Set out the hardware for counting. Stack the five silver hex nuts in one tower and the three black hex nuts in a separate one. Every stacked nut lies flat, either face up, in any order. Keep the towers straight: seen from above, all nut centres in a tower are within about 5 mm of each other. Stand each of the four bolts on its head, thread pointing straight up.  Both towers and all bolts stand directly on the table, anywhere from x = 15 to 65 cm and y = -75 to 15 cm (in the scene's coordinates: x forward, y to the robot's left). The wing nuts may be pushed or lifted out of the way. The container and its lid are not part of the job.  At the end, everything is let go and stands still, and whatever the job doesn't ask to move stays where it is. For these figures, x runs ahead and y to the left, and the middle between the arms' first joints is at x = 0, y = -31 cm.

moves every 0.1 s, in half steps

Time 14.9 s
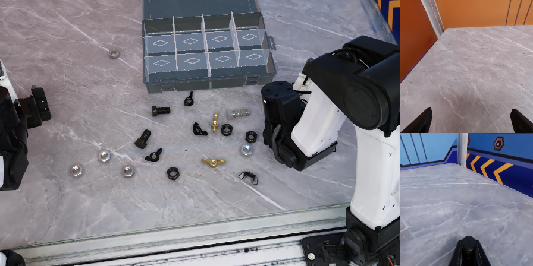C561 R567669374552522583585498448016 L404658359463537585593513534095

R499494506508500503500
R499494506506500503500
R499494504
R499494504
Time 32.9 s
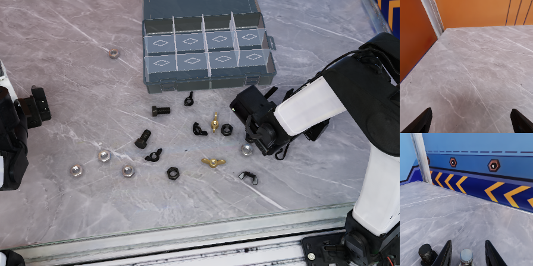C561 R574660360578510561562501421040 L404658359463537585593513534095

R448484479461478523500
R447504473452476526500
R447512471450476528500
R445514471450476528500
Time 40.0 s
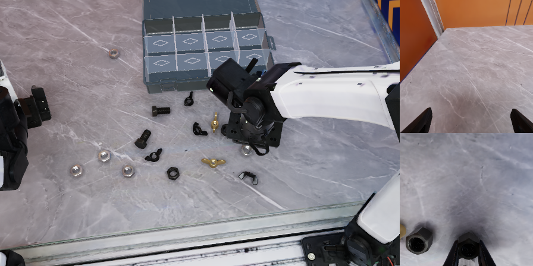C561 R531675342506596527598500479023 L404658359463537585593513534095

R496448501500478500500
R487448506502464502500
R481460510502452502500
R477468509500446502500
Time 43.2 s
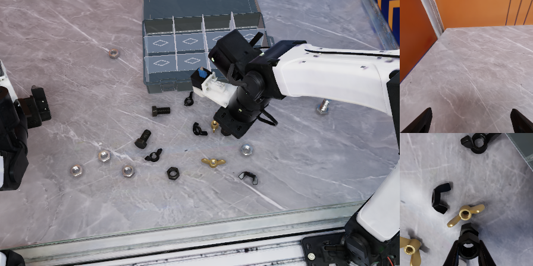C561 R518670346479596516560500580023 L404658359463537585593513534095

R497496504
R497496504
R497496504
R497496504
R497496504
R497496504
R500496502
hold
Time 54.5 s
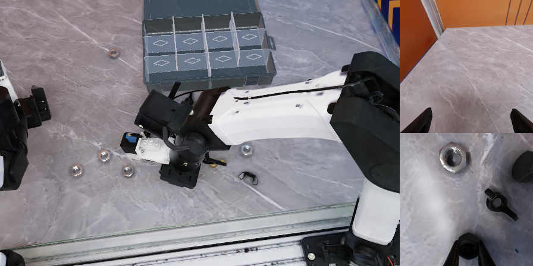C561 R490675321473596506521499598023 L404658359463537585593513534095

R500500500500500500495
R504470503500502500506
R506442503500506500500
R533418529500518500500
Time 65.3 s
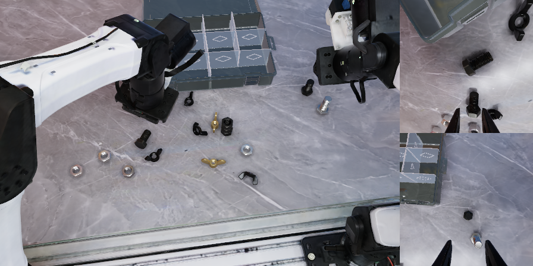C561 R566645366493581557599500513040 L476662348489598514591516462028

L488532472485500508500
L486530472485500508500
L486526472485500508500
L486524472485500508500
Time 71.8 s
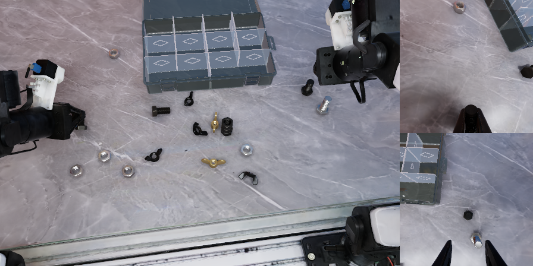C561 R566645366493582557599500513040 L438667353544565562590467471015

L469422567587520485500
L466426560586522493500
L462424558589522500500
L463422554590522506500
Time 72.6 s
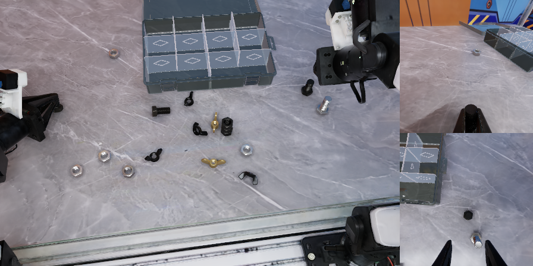C561 R566645366493582557599500513040 L423667364549525584587485454015

L493452521554516517500
L502458516543514514500
L504464513535514513500
L503470510527512510500
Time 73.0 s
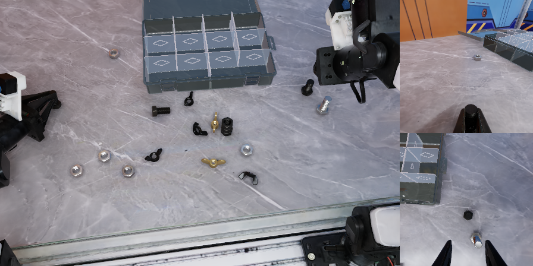C561 R566645366493582557599500513040 L422667365551517585586493450015

L503476510525510509500
L503482508521508507500
L501488508519508507500
L501492506515508506500
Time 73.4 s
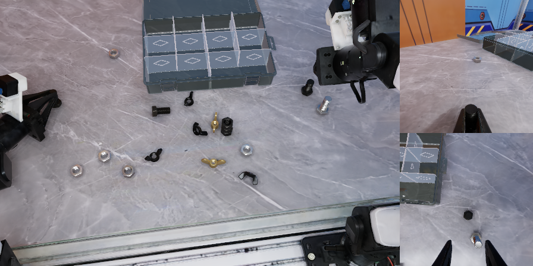C561 R566645366493582557599500513040 L422667366551514585586498448015

L501492504512506504500
L502492502510506503500
L502492502508506503500
L502492502508506503500
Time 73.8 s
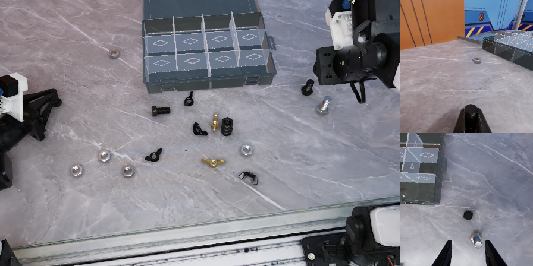C561 R566645366493582557599500513040 L422667366552513585585499448015

L502492502508506503500
L502492502508506503500
L502492502508504503500
L502492502506504501500
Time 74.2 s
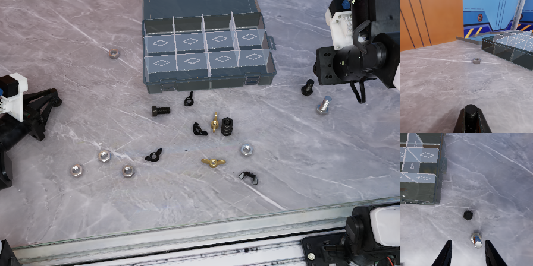C561 R566645366493582557599500513040 L422667366553512584585500447015

L502492500
L500492500
L500492500
L500492500
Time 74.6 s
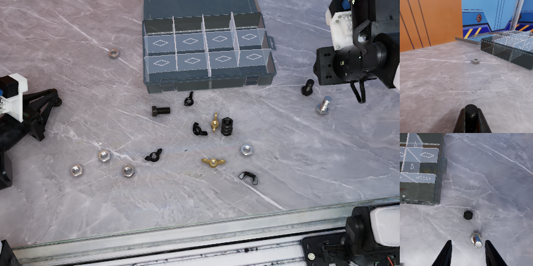C561 R566645366493582557599500513040 L422667366554511584584500446015

L500492502
L500494502
L500494502
L500494502
L500496502
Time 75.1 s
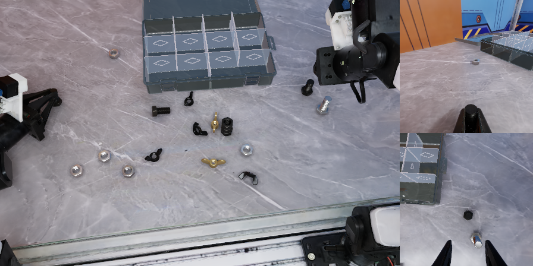C561 R566645366493582557599500513040 L422667366554511584584501446015

L500496502
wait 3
L500498500500500500525
L500498500500500500525
L500498500500500500515
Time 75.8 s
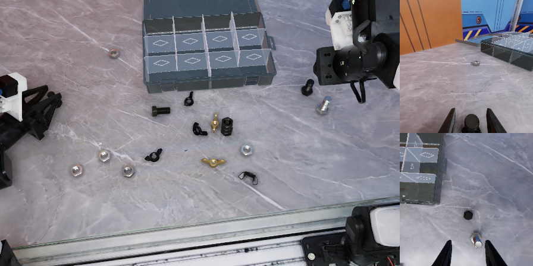C561 R566645366493582557599500513040 L422666367554510584584502446039

hold
hold
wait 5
L502474498498500502500
L502444498496500503500
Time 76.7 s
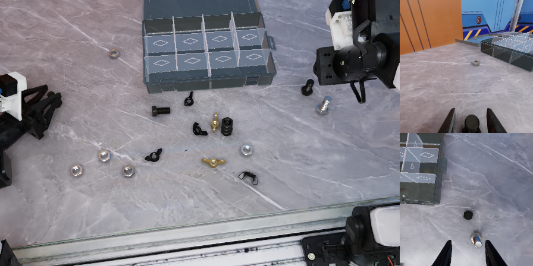C561 R566645366493582557599500513040 L422664367554510584584501446039

L506410497488506517495
L511400493480510528495
L522412489467514534492
L526438485457516537494
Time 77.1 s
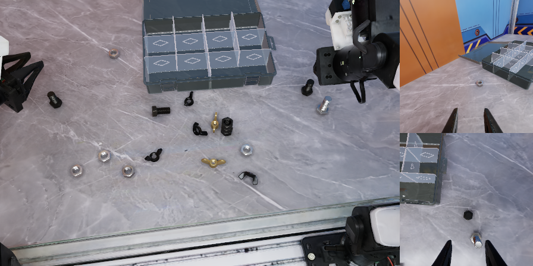C561 R566645366493582557599500513040 L422639368555515582581516443031

L539466479445516537500
L546470472438516540500
L561460466440516544500
L570452461443516547500
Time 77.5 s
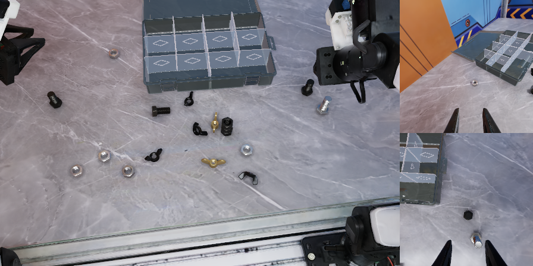C561 R566645366493582557599500513040 L430625370556538573572520434030

L583464452445516547500
L582486448445514547500
L577512450448510546500
L570524459452508544500
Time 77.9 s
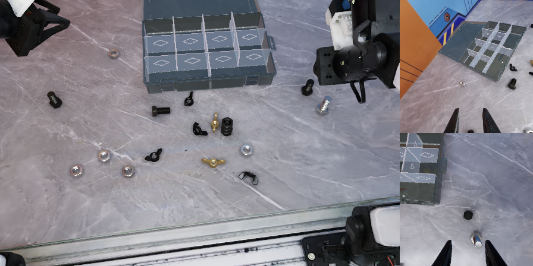C561 R566645366493582557599500513040 L445613367554558561561523424030

L551538468459504539500
L548546472461504537500
L554544477464504540500
L549536482471504536500
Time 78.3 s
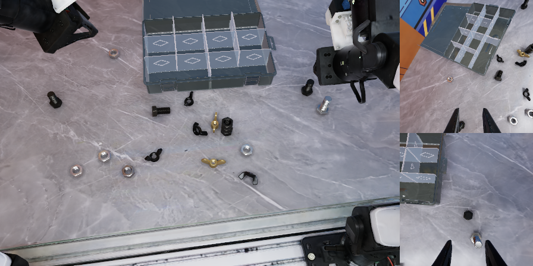C561 R566645366493582557599500513040 L459615363545576547551521417030

L555546481473506537500
L549556480471504536500
L540556485473502535500
L542566487473504535500
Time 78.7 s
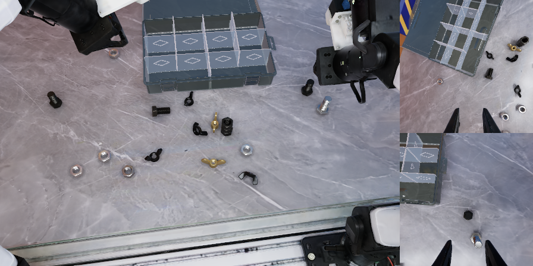C561 R566645366493582557599500513040 L470620362536586536543519412030

L538574487473506537500
L532570488477504535500
L528578488475506537500
L524584485475506539500
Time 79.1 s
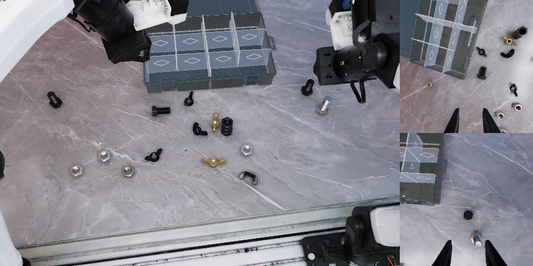C561 R566645366493582557599500513040 L478629361524594525535516408030

L518576488477506535500
L514584486477508537500
L510588485477508537500
L508580487479508536500
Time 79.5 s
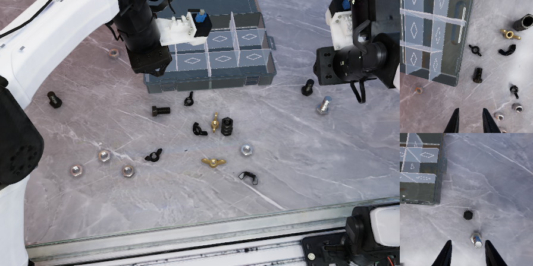C561 R566645366493582557599500513040 L483641361512598516528512405030

L502590486477510537500
L494590485475512539500
L490586485477512537500
L486580482477512535500
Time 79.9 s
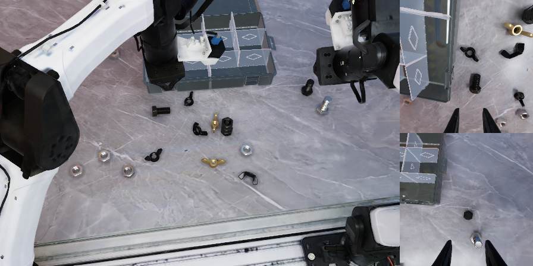C561 R566645366493582557599500513040 L486653361500600507523507403030

L485568480479512534500
L484554482482510530500
L484546482484510526500
L481536479485508522500
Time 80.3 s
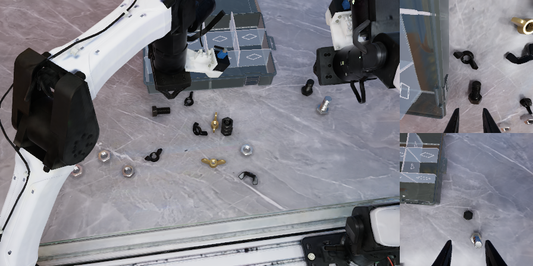C561 R566645366493582557599500513040 L487660362493600503520505402030

L481532479487508520500
L482530482488506517500
L484532482490506517500
L484536482488506515500
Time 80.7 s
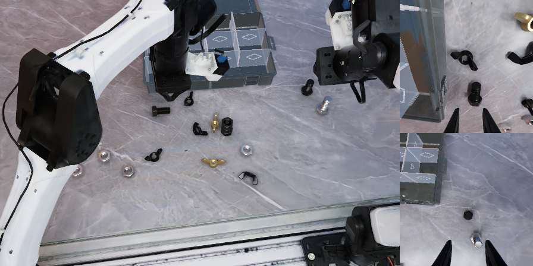C561 R566645366493582557599500513040 L487662361491600502519504402030

L484540482490506515500
L484542482488506515500
L485540480488506515500
L486532482490506513500
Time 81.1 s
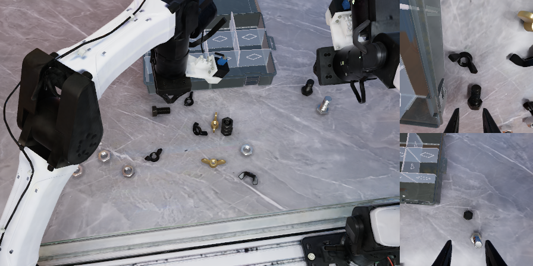C561 R566645366493582557599500513040 L487664361490599502519504402030

L486528482490506513500
L485528480490506513500
L484524482490506513500
L485524480490504513500
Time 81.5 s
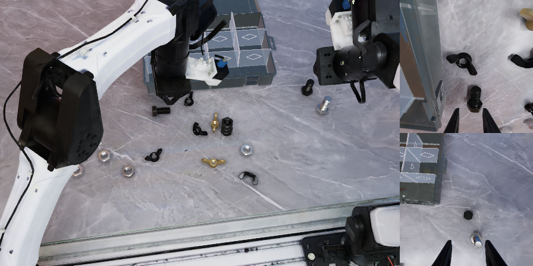C561 R566645366493582557599500513040 L486665361489599501518503402030

L488518482490504513500
L488516484490502511500
L489512489493502507500
L494500497
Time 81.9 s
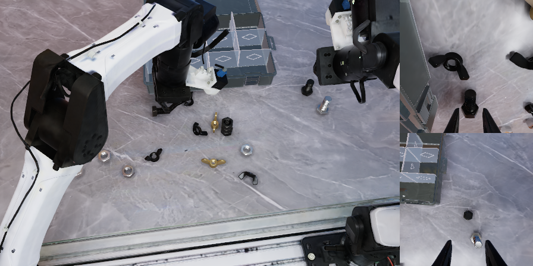C561 R566645366493582557599500513040 L485668359484599497516500401030

L498490502
L498490502
L500490502
L502492502
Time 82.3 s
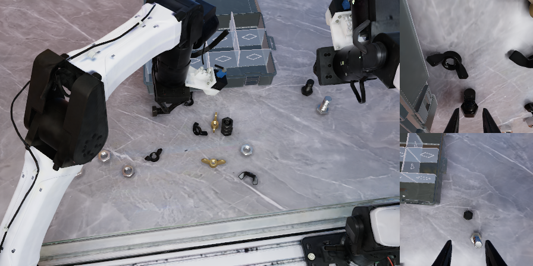C561 R566645366493582557599500513040 L485668358484599497516499401030

L502492502
L502492502
L502492502
L502492502
L502492502
L502492502
L504492501
L502492502
L502494502
L502494502
L502496500
hold
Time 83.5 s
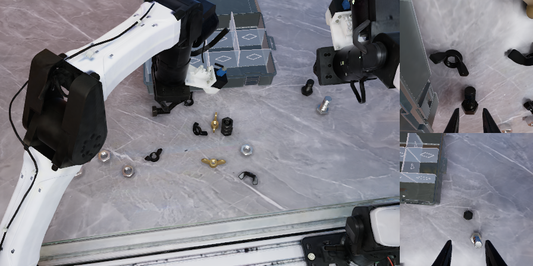C561 R566645366493582557599500513040 L485667359484599498516500401030

hold
hold
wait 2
L500514500
L498524500
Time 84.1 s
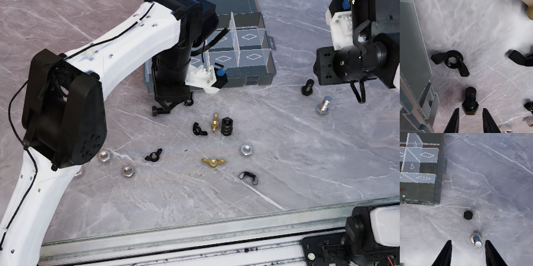C561 R566645366493582557599500513040 L485668359484599498516500401030

L498528500
L500520502
L503514504
L503514504
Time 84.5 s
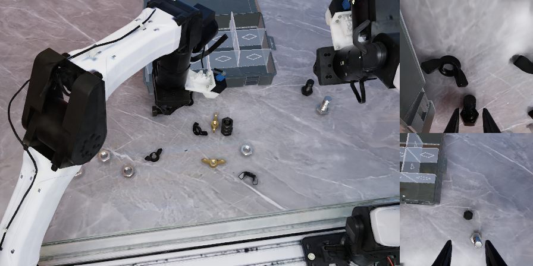C561 R566645366493582557599500513040 L485671358484599497516500401030

L500518502
L498520502
L500518502500502502500
L501512504
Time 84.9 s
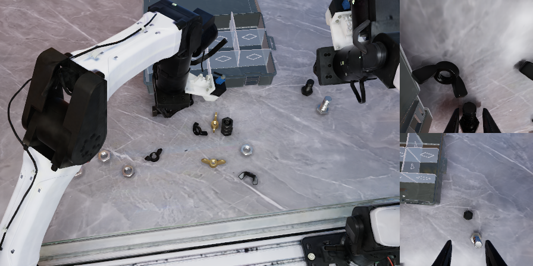C561 R566645366493582557599500513040 L485673358484599497516500401030

L501508504
L499508504
L499508504
L499508504
L499508504
L500508502
L500506502
L500508502
L500508502
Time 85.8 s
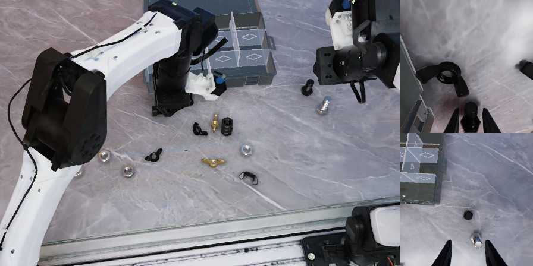C561 R566645366493582557599500513040 L485673359484599498515501401030

L498508500
L498510498
L498510498
L498510498
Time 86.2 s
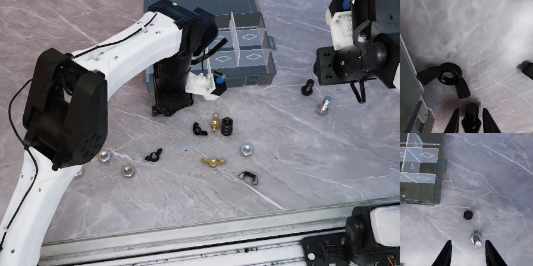C561 R566645366493582557599500513040 L485674359484599498515500401030

L498506498
hold
hold
hold
L500498500500500498495
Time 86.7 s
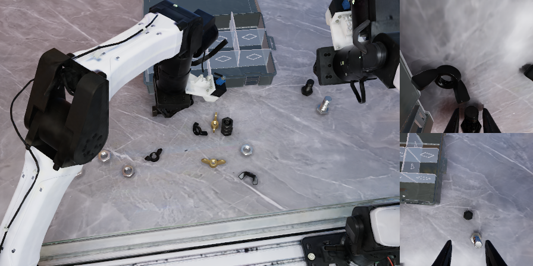C561 R566645366493582557599500513040 L485674359483599497515500401029

L500498500500500498495
L500498500500500500492
L500498498500500500492
L500498498500500500492
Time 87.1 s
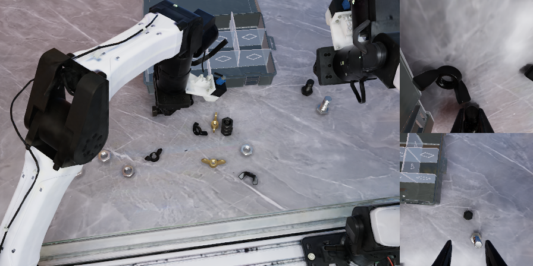C561 R566645366493582557599500513040 L485674359484599498515500401018

L498498498500500500492
L498498498500500500492
L498498498500500500493
L498500498500500500495
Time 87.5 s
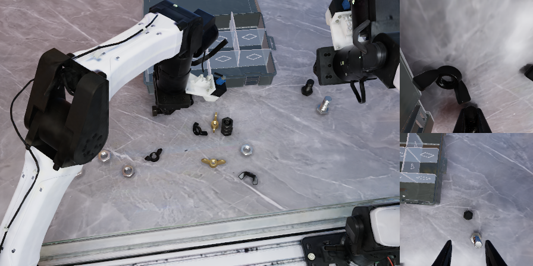C561 R566645366493582557599500513040 L485674359484599498515500401016

L498500498500500500495
L500478498501498496506
L500456498503498490500
L500452498507496475500
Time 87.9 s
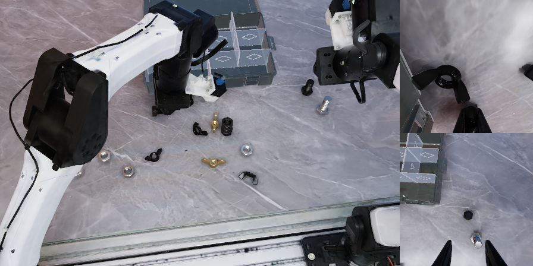C561 R566645366493582557599500513040 L484674358484599497515500401016

L502446500513494461500
L507444509521492448500
L521444527528490439500
L530450532531492435500
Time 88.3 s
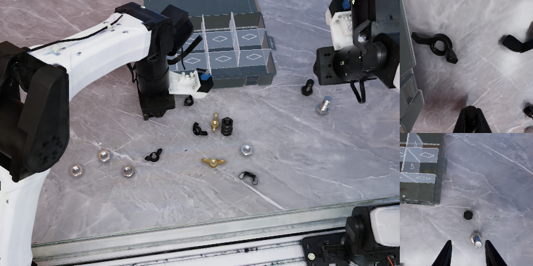C561 R566645366493582557599500513040 L480670355502600501520500402016

L538454533531492435500
L540454534531494433500
L539448538531494433500
L539442539531494432500
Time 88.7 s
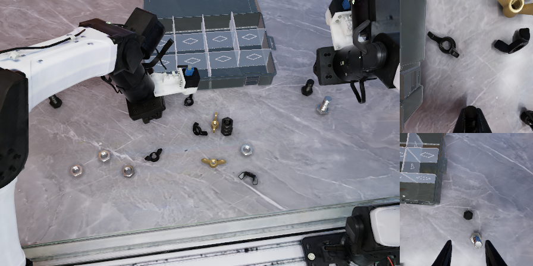C561 R566645366493582557599500513040 L480669354526596509525502403016

L541438542534492430500
L541436538534492430500
L541432538534492428500
L541424540536492428500
